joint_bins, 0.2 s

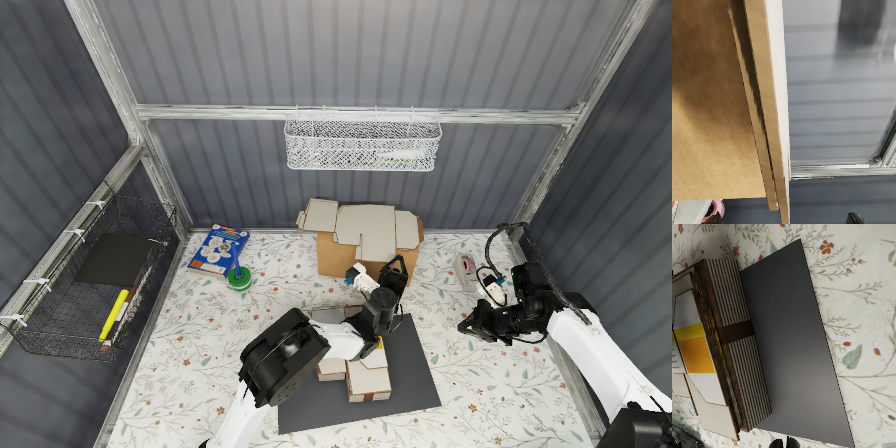R joints -3 82 63 -55 -34 16, 299 -219 165, 24 56 -79, -14 -79 -60, 0. L joints -47 126 72 54 -29 -87, 458 -75 177, 95 -32 -1, -1 -6 100, 55. Camera -84 62 902, 69 3 -72, 4 -100 0

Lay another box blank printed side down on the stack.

128 128 128 128 128 128 0 131 129 129 127 131 123 148
